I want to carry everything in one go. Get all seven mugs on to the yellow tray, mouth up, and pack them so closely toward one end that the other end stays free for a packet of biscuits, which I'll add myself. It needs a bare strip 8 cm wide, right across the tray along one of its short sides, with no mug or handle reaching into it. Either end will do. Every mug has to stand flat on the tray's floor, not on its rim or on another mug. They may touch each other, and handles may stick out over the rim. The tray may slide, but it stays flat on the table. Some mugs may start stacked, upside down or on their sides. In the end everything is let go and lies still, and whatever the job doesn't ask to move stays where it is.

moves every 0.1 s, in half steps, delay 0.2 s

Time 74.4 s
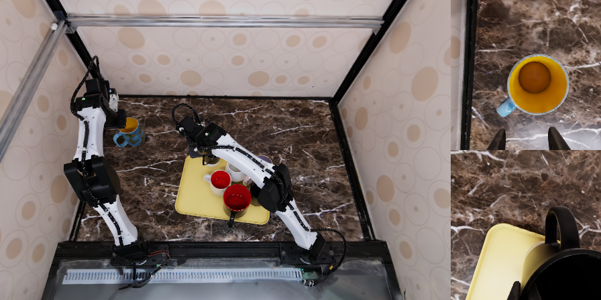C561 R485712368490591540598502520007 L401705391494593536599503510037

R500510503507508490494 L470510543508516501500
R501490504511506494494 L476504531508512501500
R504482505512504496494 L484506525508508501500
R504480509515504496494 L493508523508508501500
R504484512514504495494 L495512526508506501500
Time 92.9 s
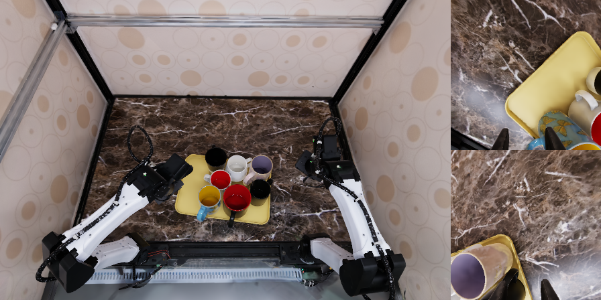C561 R578700348497586551584530455031 L458706327494594534575481564031

L466498511499492483500
L477498510501498484500
L476500511501498484500
L480498510502498486500
L487500510502502489500
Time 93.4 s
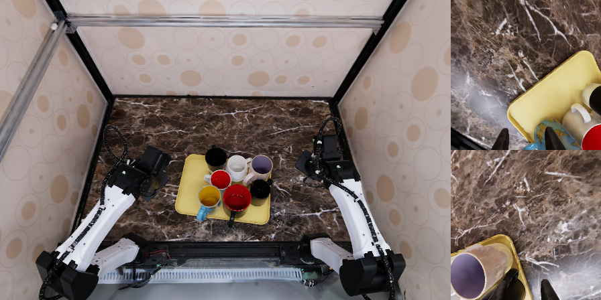C561 R578700348497586551584530455031 L448704330499594533564475573031

L493500508503504490500
L494500509504504492500
L494498509504502492500
L493498510504502492500
L491498512504502492500
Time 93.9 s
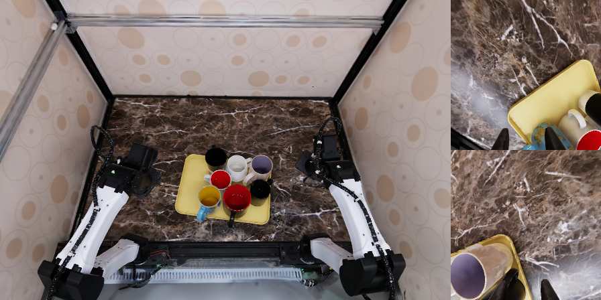C561 R578700348497586551584530455031 L444704330502594533559473576031

L498496511505504494500
L504496509505504494500
L509496508506506495500
L507496510506506495500
L507496510505504496500
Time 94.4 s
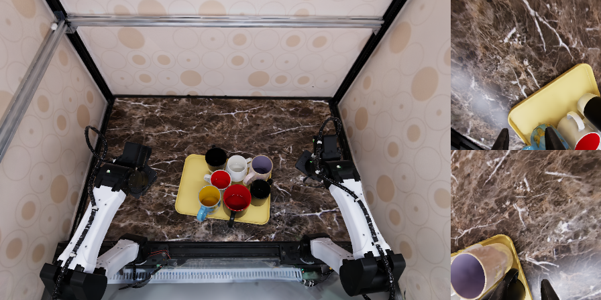C561 R578700348497586551584530455031 L441704331503595532557472577031

L506496511505504496500
L506498508506504498500
L505498506
hold
hold
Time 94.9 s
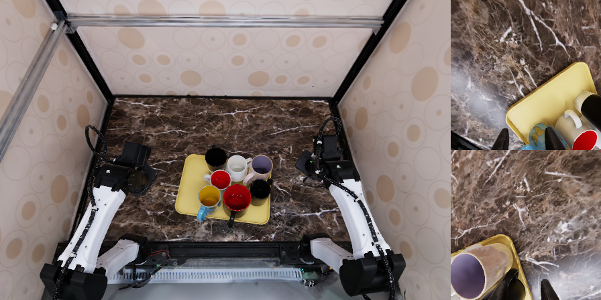C561 R578700348497586551584530455031 L442703332505594534557469576031

L500506497
L499504498
hold
hold
hold
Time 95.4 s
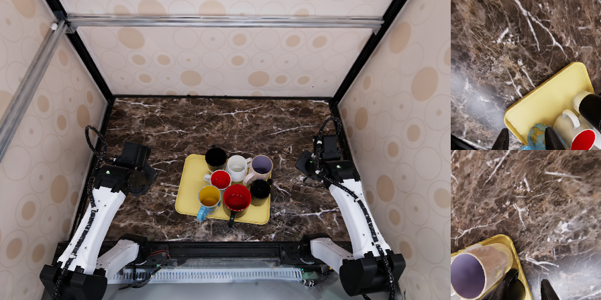C561 R578700348497586551584530455031 L442703332505593535558468575031

hold
hold
hold
hold
hold
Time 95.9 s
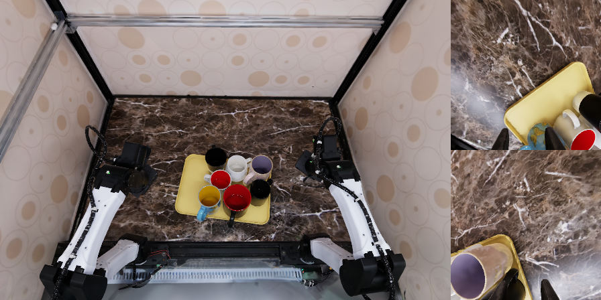C561 R578700348497586551584530455031 L442703332505593535558469575031

hold
hold
hold
hold
hold
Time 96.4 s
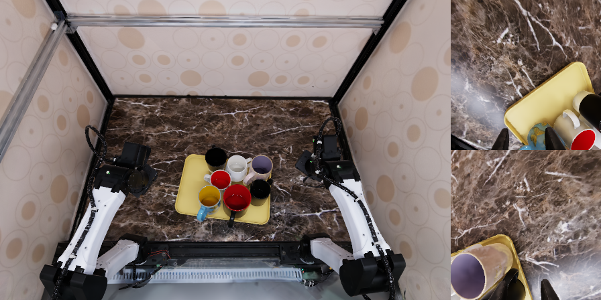C561 R578700348497586551584530455031 L442703332505593535558469575031

done
